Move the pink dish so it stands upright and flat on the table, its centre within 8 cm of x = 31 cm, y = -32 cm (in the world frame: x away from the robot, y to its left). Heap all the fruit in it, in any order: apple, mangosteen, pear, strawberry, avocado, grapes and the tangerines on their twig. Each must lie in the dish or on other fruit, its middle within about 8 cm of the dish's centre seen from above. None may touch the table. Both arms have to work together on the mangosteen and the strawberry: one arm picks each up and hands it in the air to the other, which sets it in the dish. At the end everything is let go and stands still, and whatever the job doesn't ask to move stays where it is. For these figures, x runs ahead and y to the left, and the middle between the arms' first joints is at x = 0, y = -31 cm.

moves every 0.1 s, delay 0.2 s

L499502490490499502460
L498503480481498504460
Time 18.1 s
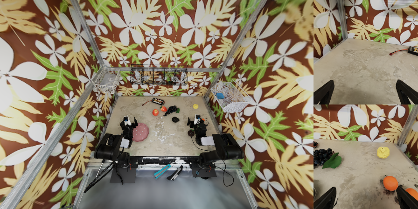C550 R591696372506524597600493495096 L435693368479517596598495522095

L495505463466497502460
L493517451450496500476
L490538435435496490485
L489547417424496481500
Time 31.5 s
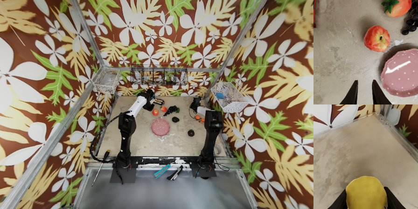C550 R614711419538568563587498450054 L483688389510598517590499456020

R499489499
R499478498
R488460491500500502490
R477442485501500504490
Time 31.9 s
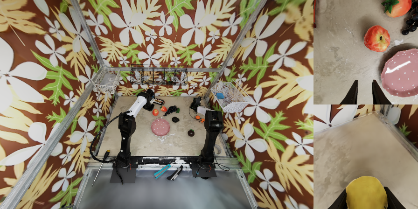C550 R614711418538569562587497450054 L483688389510598517590499456020

R454441472500500514490
R432445465501500523490
R419464457496502530490
R415484450490504533490
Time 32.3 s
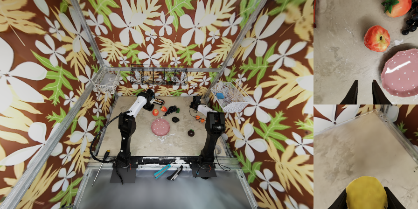C550 R604699412532573560587503451054 L483688389510598517590499456020

R416499444483507534490
R417501441480509533490
R417494442479512531490
R418486444479515529490
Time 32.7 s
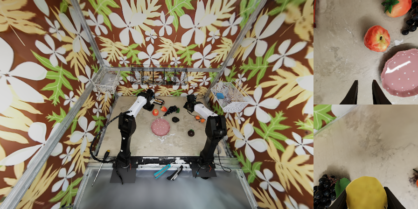C550 R577699399509587549583521448054 L483688389510598517590499456020

R419483444477517526490
R420487442474518523490
R422495439469520519490
R424505437465521515490
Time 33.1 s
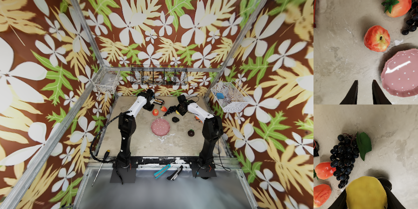C550 R550694386490594533570530436054 L483688389510598517590499456020

R434523441466520509490
R445534446470518505490
R467544460479514502490
R483546474486510501490
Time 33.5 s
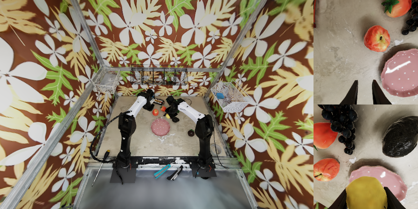C550 R525698372481598510557519420054 L483688389510598517590499456020

R495538485493507501490
R498531493496505501490
R498518496498504501490
R498509497498503501490
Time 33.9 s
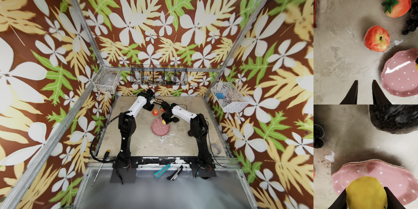C550 R521711366481598501552511415054 L483687389510598518590499456020

R499505495497502501490
R501504493497502500490
R502505491496502499490
R503505491496501499490
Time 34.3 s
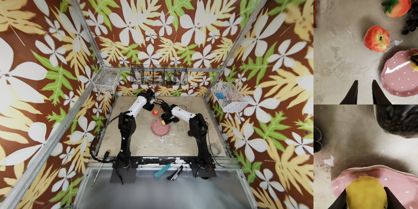C550 R520713368480598503551513415054 L483687389510598518590499456020

R503504492496501499490
R503503493497501499490
R502502495
R502501496
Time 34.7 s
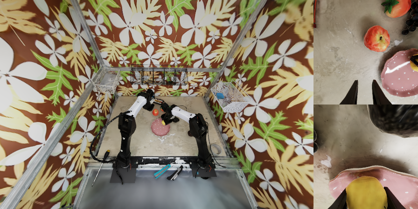C550 R520713367480598502550512414054 L483687389510598518590499456020

R502500497
R501500498
hold
hold
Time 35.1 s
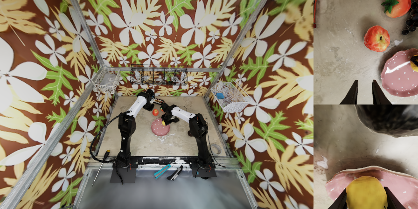C550 R521714366480598500549510414054 L483687389510598518590499456020

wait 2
R500499500500499500514 L500500500500500500540
R500499500500499500512 L500500500500500500540
R500499500500500500511 L500500500500500500540
L500500500500500500537
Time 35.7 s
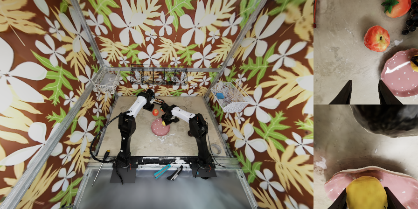C550 R521714365481598500549509413065 L483687389510598518590499456059

R499499502 L500500500500500500527
R499499502 L500500500500500500509
R499499502
R499499502
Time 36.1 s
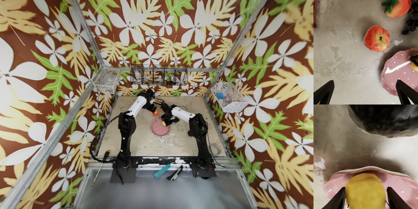C550 R521714365481598499549509413065 L483687389510598518590499456095

R499499502
R501488501
R503476501
R516458499504494501500 L511504502505500498500
R528443498508487501500 L522508504511500495500
R546441494517472500500 L529509507515500493500
R559445492525458499500 L533505513518499491500
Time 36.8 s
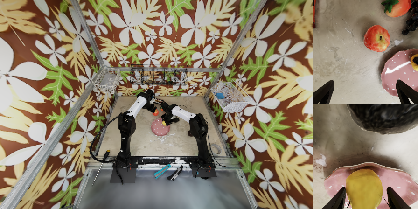C550 R523708364481598499553509415065 L484690387511598518589498455095

R567459489529448493500 L524498519516498492500
R564466495533443489500 L514495520512497495500
R560470500534441485500 L507493518509497497500
R559470502534441482500 L504495513506497498500
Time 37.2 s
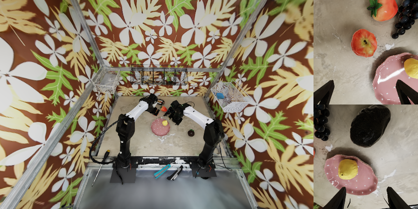C550 R544694358481597511581522446065 L492692387517594528588498453095

R554471504532446481500 L502496509504497499500
R549473504529451480500 L501497507503498499500
R538478504524459481500 L500498506503498500500
R531481504520465482500 L500498504
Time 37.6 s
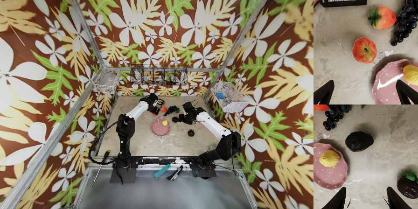C550 R560688356484595526598519492065 L493691389518593532589498454095

R518486506515476487500 L500499502
R510490507511485492500
R504492507508492496500
R503493506507496498500
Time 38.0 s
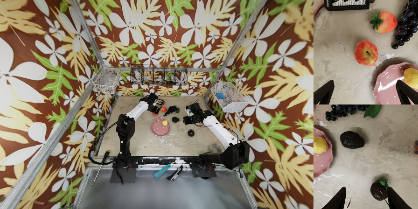C550 R569684355487593535597504524065 L493691390518592534590499456095

R503493506507498499500
R503493506507499499500
R502493506506499500500
R501494505504500500500
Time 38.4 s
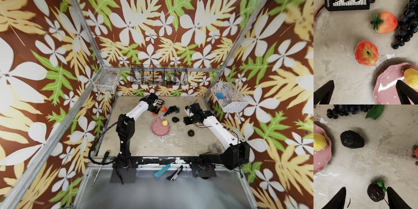C550 R569684356488592537596501529065 L493691390517592534590499456095

R500497503
hold
hold
hold
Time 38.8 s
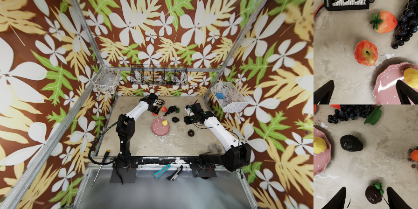C550 R570682357488591541596500529065 L493691390518592534590499456095

L502509504
L504518507
L507531513
L509544518
L510554520
L509559520497500501500
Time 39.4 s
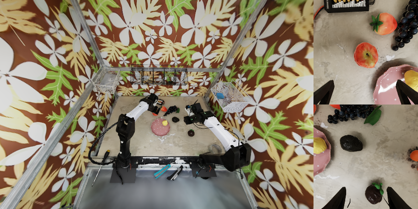C550 R570682357488591541596500529065 L494693392519591536590499456095

L508552517
L507543516
L506533513
L505529511
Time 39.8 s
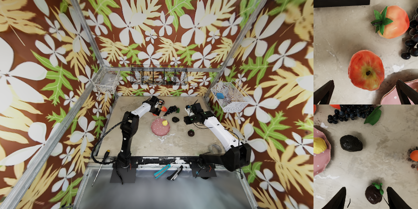C550 R570682357488591541596500529065 L496707397518592534590499456095

L503524508
L502521505
L501518503
L501517503
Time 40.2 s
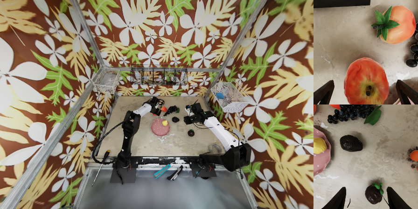C550 R570682357488591541596500529065 L497710398518592535590499455095

L500517502
L500517502
L500515501
L500508502
